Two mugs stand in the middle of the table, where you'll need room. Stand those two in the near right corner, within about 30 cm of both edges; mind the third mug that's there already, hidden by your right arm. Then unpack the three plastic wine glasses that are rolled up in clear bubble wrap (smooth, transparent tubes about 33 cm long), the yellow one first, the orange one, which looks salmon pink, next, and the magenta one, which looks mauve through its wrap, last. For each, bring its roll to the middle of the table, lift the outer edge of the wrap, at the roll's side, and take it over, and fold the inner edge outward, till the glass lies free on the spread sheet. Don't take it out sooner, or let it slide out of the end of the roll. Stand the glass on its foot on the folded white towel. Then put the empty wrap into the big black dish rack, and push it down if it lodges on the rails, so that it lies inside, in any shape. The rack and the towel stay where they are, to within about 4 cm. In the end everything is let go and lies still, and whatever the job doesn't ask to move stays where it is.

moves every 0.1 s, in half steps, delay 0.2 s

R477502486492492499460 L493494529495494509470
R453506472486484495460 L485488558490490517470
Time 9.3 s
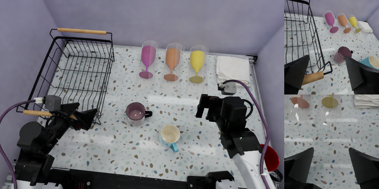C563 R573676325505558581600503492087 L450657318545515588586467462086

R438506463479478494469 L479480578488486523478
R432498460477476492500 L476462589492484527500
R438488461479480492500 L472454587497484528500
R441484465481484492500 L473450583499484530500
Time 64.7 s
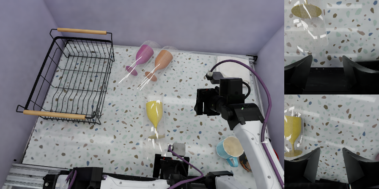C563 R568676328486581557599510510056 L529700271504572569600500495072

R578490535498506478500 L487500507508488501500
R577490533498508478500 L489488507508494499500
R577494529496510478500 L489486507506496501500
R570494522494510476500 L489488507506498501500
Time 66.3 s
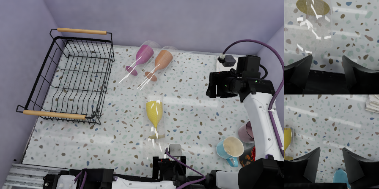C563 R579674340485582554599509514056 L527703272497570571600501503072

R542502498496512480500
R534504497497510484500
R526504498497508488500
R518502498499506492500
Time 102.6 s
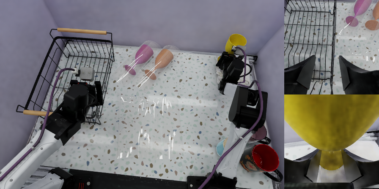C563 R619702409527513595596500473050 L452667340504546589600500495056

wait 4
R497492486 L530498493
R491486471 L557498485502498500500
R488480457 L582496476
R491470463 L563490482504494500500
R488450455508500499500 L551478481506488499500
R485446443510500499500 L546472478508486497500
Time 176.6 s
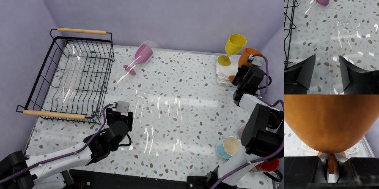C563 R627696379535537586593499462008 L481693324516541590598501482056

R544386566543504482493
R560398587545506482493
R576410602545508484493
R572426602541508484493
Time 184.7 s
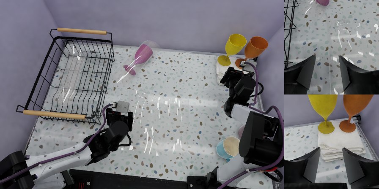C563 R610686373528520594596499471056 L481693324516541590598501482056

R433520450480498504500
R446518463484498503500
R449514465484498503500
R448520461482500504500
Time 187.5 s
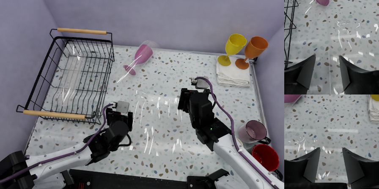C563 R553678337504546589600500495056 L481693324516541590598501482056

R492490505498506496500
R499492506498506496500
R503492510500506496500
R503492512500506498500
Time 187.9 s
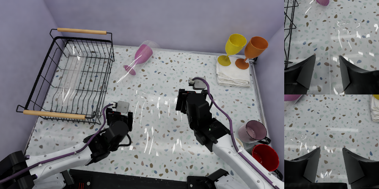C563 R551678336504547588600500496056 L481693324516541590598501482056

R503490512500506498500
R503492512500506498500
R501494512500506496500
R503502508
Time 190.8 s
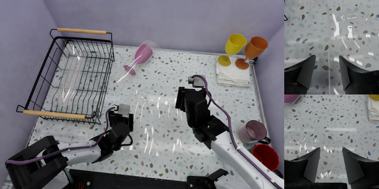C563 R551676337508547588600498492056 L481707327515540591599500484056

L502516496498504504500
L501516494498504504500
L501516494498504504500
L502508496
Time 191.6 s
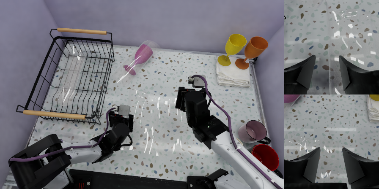C563 R551676337508547588600498492056 L481709327515540590599501483056

hold
L498500500498500500460
L500500500498500500460
L500500500498500500460
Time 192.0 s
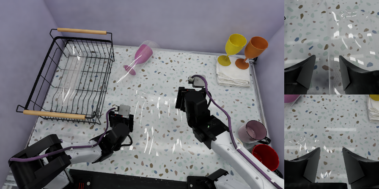C563 R551676337508547588600498492056 L481709327516540590598501483047

L500500498500500500482
L500500498500500500487
hold
hold
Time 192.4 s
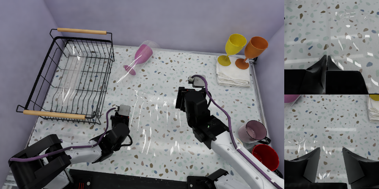C563 R551676337508547588600498492056 L482709327516540590598501482002

hold
L505454493498498502499
L513408487496496502499
L522362482496494500499
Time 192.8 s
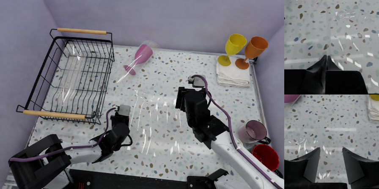C563 R551676337508547588600498493056 L481709326516541590598501482002

L531336483496492498499
L512348479492490503499
L492370475487488511499
L476378476487488515500
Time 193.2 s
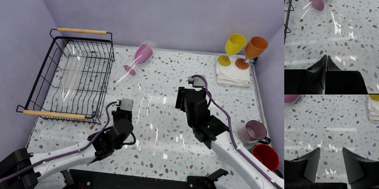C563 R551676337508547588600498493056 L489684325519539590598496482002

L470370479491488513500
L462360483495490511500
L458356484495490511500
L457352486497490508500
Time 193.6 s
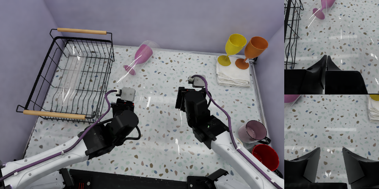C563 R551676337508547588600498493056 L488664323515543589599498485002

L455350488497490508500
L455358490497490510500
L455368494495492512500
L459384508493492515500
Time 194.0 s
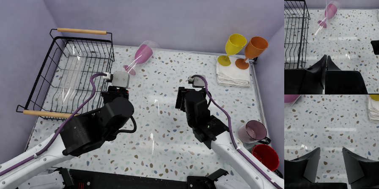C563 R551676337508547588600498493056 L485637322514542590599495486002

L456392520493492515500
L454406544501492512500
L457418558507496513500
L464440568511500513500
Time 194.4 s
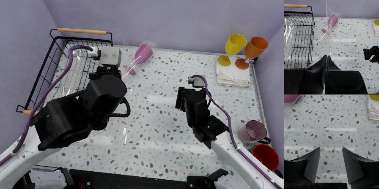C563 R551676337508547588600498493056 L482616326510541591599495491002

L477444574515504511500
L487448578517506507500
L499456558516506501500
L500448562520506496500
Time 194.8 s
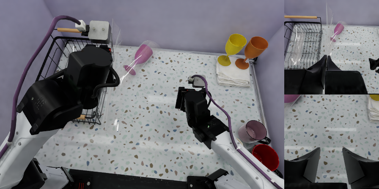C563 R551676337508547588600498493056 L475609338505537593600502494002

L496442567522508496500
L490434583526506494500
L471432583526504494500
L460436572522506494500
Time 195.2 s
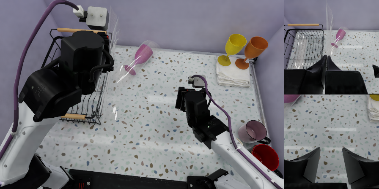C563 R551676337508547588600498493056 L472605346506533594600502493002

L457438556520508494500
L445440539518508494500
L438450526514508495500
L429456519512508497500
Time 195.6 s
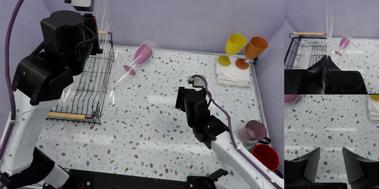C563 R551676337508547588600498493056 L463600355504527596600502495002

L447456509512508497500
L444454501512510497500
L439452494514512495500
L423454493514510495500
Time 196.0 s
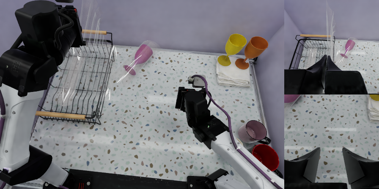C563 R551676337508547588600498493056 L452601360503529596600502496002

L435454490514508497500
L441462493514510499500
L446470501512512499500
L432480506510512499500
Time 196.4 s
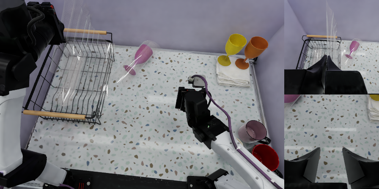C563 R551676337508547588600498493056 L440598360504527596600500496001

L442474505512508499500
L448472503514510499500
L448468501514512501500
L434466502516512501500
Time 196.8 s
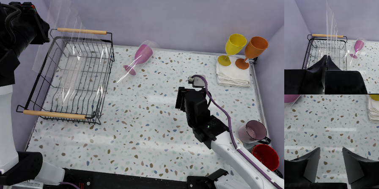C563 R551676337508547588600498493056 L427601362504530595600499496001

L442464501516508501500
L448472507516512503500
L451484511514514503500
L445492515512512503500
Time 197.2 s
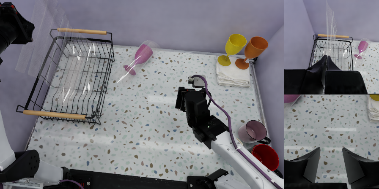C563 R551676337508547588600498493056 L415600362504528596600498496001

L447514517508510503500
L468530523506510503500
L484542526502512504500
L494544523505510506500
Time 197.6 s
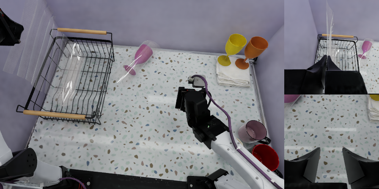C563 R551676337508547588600498493056 L406606364505530595600497496001

L498532520509508507500
L502540520509506507500
L501514516513506509500
L505514516513506509500
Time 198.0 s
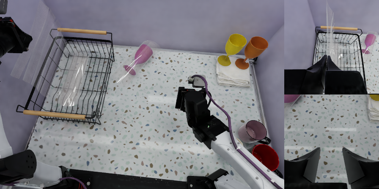C563 R551676337508547588600498493056 L405622367507538592600495494001

L507518513515504509500
L511534513511504509500
L511520513511504507500
L514520517511504507500
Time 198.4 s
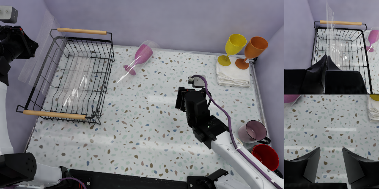C563 R551676337508547588600498493056 L404633368508541591600496493001

L516524517513502509500
L518546516509502507500
L515530513511502507500
L511522515513502507500
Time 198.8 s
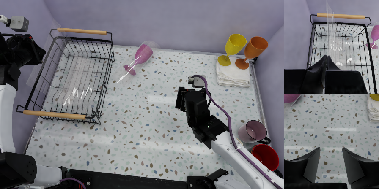C563 R551676337508547588600498493056 L407644369509545589600496493001

L512522517515500509500
L518538516511502509500
L515526515511502507500
L516526517511502507500
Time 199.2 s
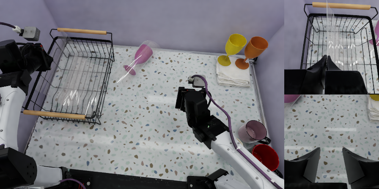C563 R551676337508547588600498493056 L409657370509547588600497492001

L513536515507500505500
L517558514505500506500
L517546514
L517554514502500504500
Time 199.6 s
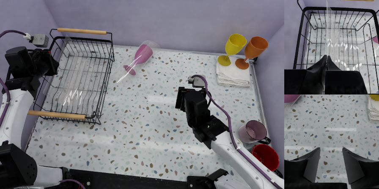C563 R551676337508547588600498493056 L411665370508548588600498492001

L518564516498502502500
L520574516498500502500
L516568517
L517560514498500502500
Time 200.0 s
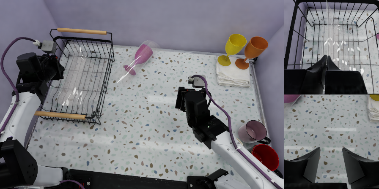C563 R551676337508547588600498493056 L413673371507550586600499492001

L511552511
L507556507494498503500
L504560504492496501500
L502560500490496501500
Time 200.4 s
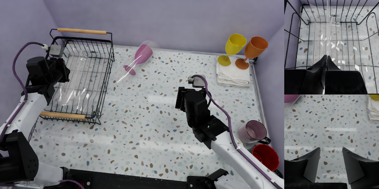C563 R551676337508547588600498493056 L417678372510548587599500489001

L504550500492498501500
L506530503
L507516509
L507518509502500500500
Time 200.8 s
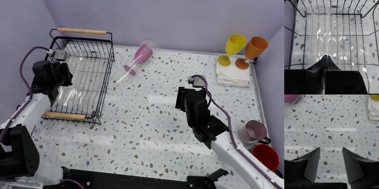C563 R551676337508547588600498493056 L416687371508554584600499491001

L509522509
L509520509
L507516507
L506514503
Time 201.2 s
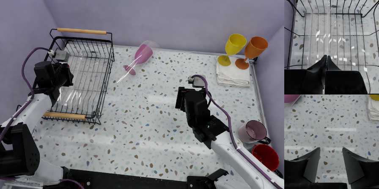C563 R551676337508547588600498493056 L417688372508553584600500491001

L506514503
L506514501
L506514503
L506512501
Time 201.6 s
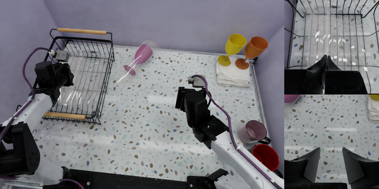C563 R551676337508547588600498493056 L417688372508553585600500491001

L504512500
L502508498
L500504498
L500502498
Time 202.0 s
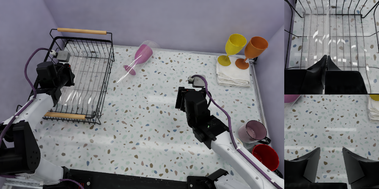C563 R551676337508547588600498493056 L418689373508553585600500491001

hold
hold
R472508507502500500521 L498498498500500500540
R445518513504502500521 L498498498500500500540
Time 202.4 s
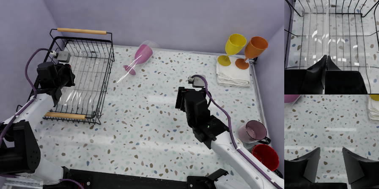C563 R551676337507547588600498493058 L418690373508553584600499491004

R428524521506504499515 L498498500500498500540
R424522525510508501500 L500466498502498502513
R430512530514514503500 L503434494502498502508
R435502532516516505500 L505410491
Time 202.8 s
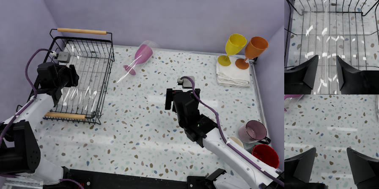C563 R540682339504548587600496497076 L418691372508554584600499491047

R433502534516516505500 L507380493508500501500
R433504534516516505500 L510358497514500501500
R437508532516516505500 L514360495514502501500
R434510530514516503500 L523370488512502499500
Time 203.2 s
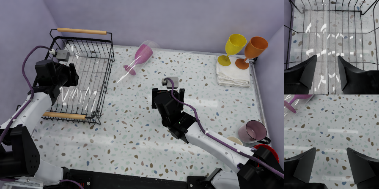C563 R525686343506543590600496495076 L418681370507556583600500492049

R434512528514516503500 L532380481510502499500
R436510528514516503500 L536390477508500499500
R434512526514514503500 L548396472510500501500
R436516526512514501500 L555398467510498501500
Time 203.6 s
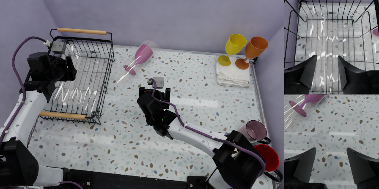C563 R514689347507540591600497493076 L422670368508555583600499491049

R438516526512514501500 L557404465512498501500
R436516526512514501500 L561402464514496499500
R436518524512514499500 L559400464514496499500
R438518524512514499500 L555402465514494499500
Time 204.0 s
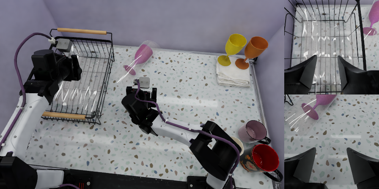C563 R501693351509535593600498491076 L432662363509554583599500489049

R438522524510514499500 L534418477514494499500
R442524521510514497500 L511434487512494499500
R449522519510514497500 L493450495512492499500
R471520511506512495500 L492454499512494499500
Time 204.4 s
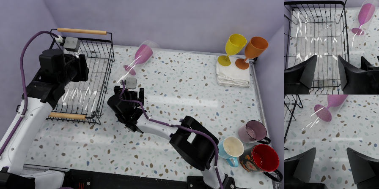C563 R487696355511531595599500489076 L440655359510553584599500488049

R493528509503510494500 L494452501512496499500
R507530511501510494500 L494452503512498499500
R513532513501510494500 L496452502512498497500
R513534515501508494500 L498460502512500497500
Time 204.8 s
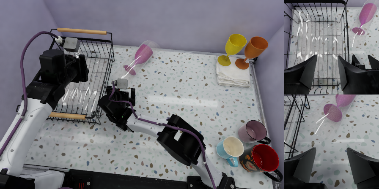C563 R481699357512529595599500488076 L439655358508553584600501490049

R515528513502508496500 L500480500506500499500
R513520515502508496500 L500496502
R513518513502508496500 L500504504
R513518513502508496500 L500506504
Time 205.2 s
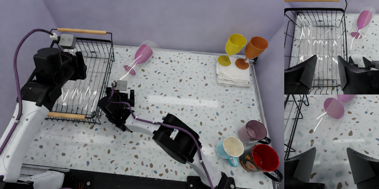C563 R480704357512529595599500487076 L439649358508549587600500491049

R515520513502508496500 L500506504
R517516510501508494500 L500506504
R519510510501508494500 L500506504
R519504508501508494500 L500506504
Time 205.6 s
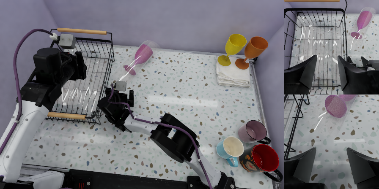C563 R479707358512528595599501487076 L439649358508549587600500491049

R521502508501508494500 L500506504
R521502508501508494500 L500504504
R521504508499508494500 L500502504
R521504506499506494500
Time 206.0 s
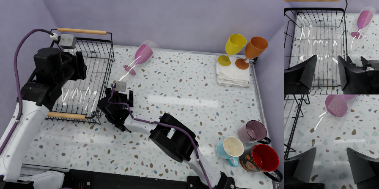C563 R479706358512528595599501487076 L439650358508549587600500491049

R517506507499504494500
R514506503497504494500
R510508499
R504508498
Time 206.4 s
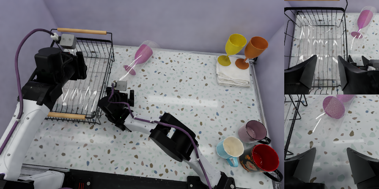C563 R481706360515527595599500484076 L439650358508549587600500491049

R502506496
R500504498
hold
hold
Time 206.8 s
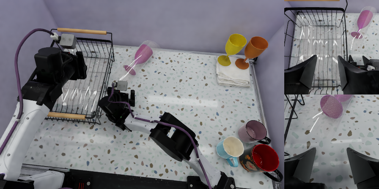C563 R482707359516527595599498484076 L439650359508549587600500491049

hold
hold
R496498500
R504498518
